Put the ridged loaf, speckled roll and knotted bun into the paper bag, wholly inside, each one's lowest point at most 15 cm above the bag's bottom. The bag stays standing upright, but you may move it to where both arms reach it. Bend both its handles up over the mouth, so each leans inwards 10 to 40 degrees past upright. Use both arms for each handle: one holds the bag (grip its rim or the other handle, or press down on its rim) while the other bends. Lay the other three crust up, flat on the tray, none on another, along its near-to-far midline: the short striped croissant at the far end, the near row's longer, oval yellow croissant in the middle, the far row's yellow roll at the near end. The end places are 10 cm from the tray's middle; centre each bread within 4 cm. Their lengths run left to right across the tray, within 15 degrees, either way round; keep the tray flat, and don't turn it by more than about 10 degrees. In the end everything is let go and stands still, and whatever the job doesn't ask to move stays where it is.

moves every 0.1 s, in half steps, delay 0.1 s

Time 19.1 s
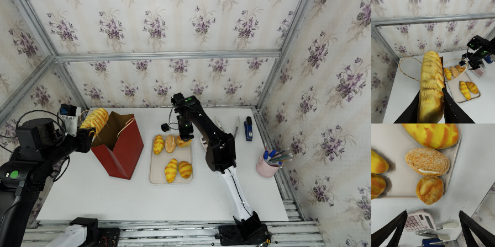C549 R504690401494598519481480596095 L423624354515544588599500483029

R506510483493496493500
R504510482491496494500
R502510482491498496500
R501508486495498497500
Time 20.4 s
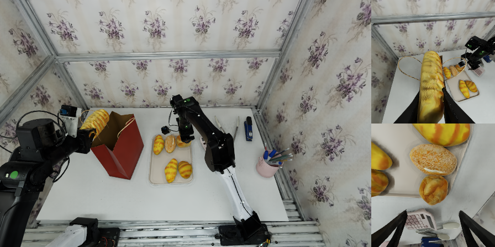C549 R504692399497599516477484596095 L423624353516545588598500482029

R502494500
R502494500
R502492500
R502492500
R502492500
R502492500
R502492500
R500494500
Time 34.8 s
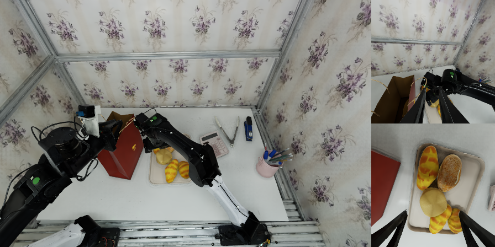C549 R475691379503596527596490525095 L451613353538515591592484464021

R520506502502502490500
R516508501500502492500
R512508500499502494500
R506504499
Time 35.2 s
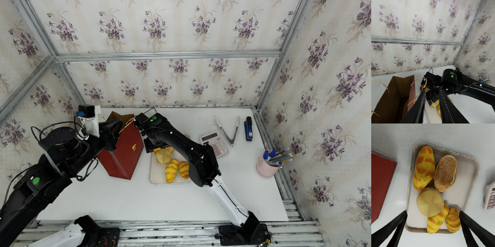C549 R477691379506596528596487524095 L451613353538515591592484464021

R502504500
hold
hold
R498496502
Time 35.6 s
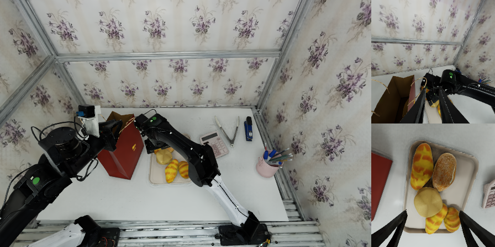C549 R478692379508596527596485524095 L451613353538515591592484464021

R498496502
R498496502
R498496502
R496496501
R496496499
R498496500
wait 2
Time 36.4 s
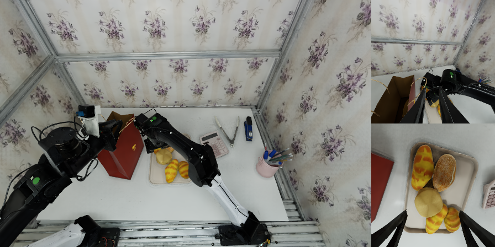C549 R478691379508596528596485524095 L451613353538515591592484464021

R496532491485500501500
R493566482473500501500
R496588481469500500500
R504598482468500498500
R508586489474500497500
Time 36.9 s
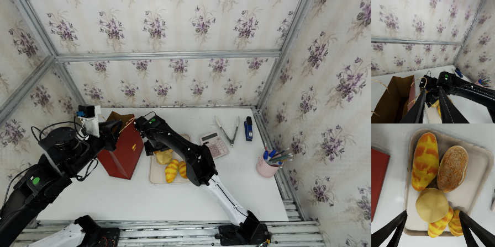C549 R476700378508598520596487525095 L451613353539515591592484464021

R505578495480500498500
R501556494486498499500
R499534494490498500500
R500518492492498500500
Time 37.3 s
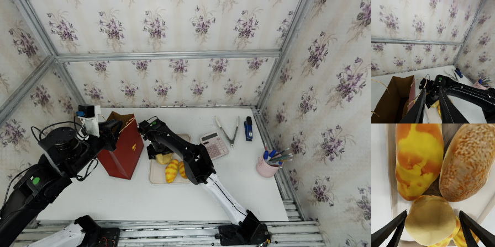C549 R477709378509599512596488525095 L451613353539515591592484464021

R501512494494498501500
R501512494
R501510494
R503510495
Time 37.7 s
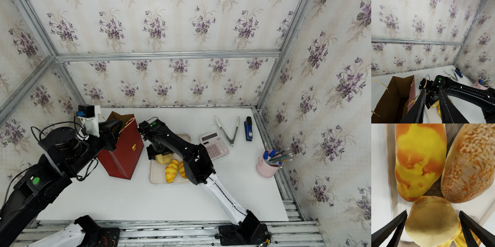C549 R477710377509599511596489525095 L451613353539515591592484464021

R503510495
R503510496496500497461
R502508498498500498461
R500504498500500500479
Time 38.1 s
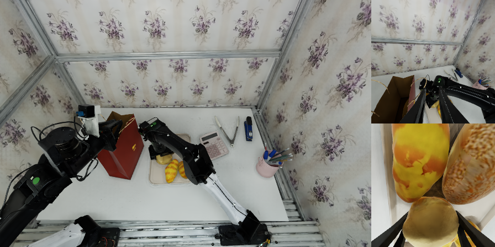C549 R477711377509599509596489526074 L451613353539515591592484464021

R500496500500500500486
R500496500500500500486
R500494500500500500486
R500470500505500503490
R500444502509500504490
R500400500519500508490
R500358498526502511490
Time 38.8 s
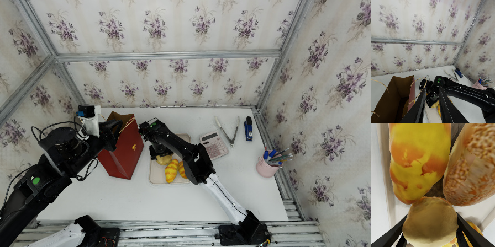C549 R477711377509599509596489526071 L451613353539515591592484464021

R501326486528520532490
R499314473526538552490
R496336456515556568490 L512526482495504495540
R480360459509566586490 L525550466488508489540
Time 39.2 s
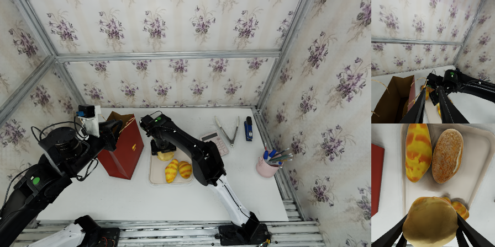C549 R481693372500599515599498517072 L451613353539515591592484464030

R471384462503574595490 L537576448483514484535
R469394461499576598490 L538576442480514480515
R466384469500578602490 L534584452478512475508
R461372470501580604490 L536590464477510473500
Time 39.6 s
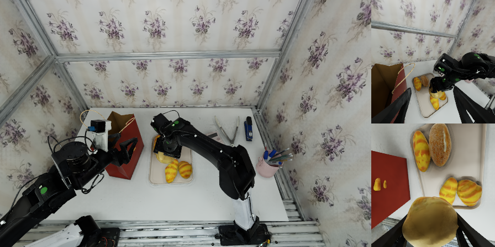C549 R483681361472594520593532483072 L458627344549522584587476456074

R461366472501576604490 L538598481475510473500
R464366474502574602490 L543598490475512471500
R463382480503560588490 L541578498479512471500
R466394487503550574490 L539560498483514472500
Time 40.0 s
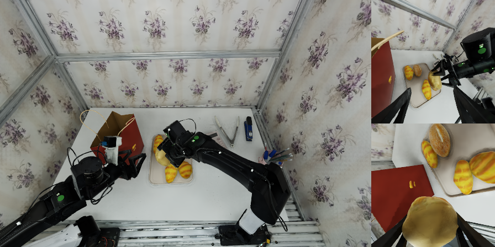C549 R483669354446577534561563452072 L463647341555529578582463456074

R473414503505534554490 L529518498493510476500
R482432511507522536490 L519492498500508482500
R487444512509514524490 L510478500503504486500
R492450509511508518490 L506482501502502490500
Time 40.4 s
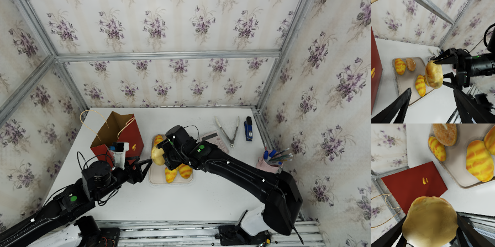C549 R479663353438566541539572442072 L468654340562529573576454454074

R493454505511506516490 L502490502
R493456503511504515490 L500492502
R496460501510504512490 L498496502
R496472501506502509490
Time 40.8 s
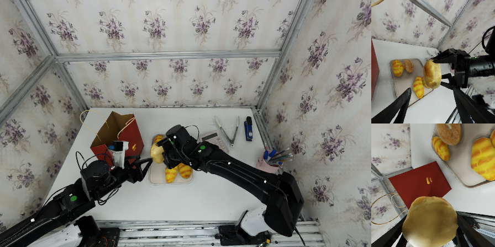C549 R479660353436562544534575443072 L468652341563527573575452454074

R498486502
hold
hold
R500504500
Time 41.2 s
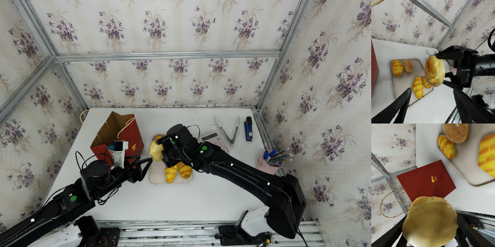C549 R478657353434559546530578445072 L468652341563527573574452454074

R500504500
R500504500
R500504500
R500504500
R500504500
R500504500
R500504500
R500504500
R500504500
R500504500
R500504500
hold
R500504500
R500504500 L521504518
L541506539
L550504547
L548496546
L537470538508500491500
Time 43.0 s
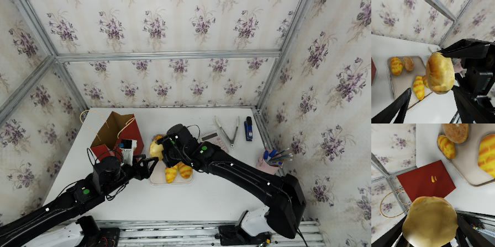C549 R478657353434559546530578445072 L473660346561534571577453456074

L532448535513500486500
L524448525513500486500
L516458513510500490500
L509462506508502491500
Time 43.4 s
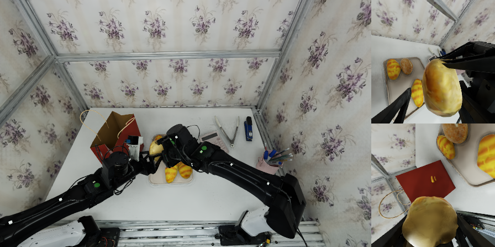C549 R478657353434559546531577444072 L477659350561532572576453456074

L507466504507500493500
L507468504507500493460
L507468504507500493460
L506472501505502495468
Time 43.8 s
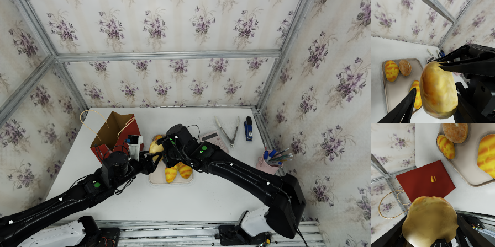C549 R478657353434559546531577445072 L478658350563530572575452454048

L499478506505498497484
L499480506505498497485
R502502498 L501480506505498497485
R504502499 L501480504505498495490
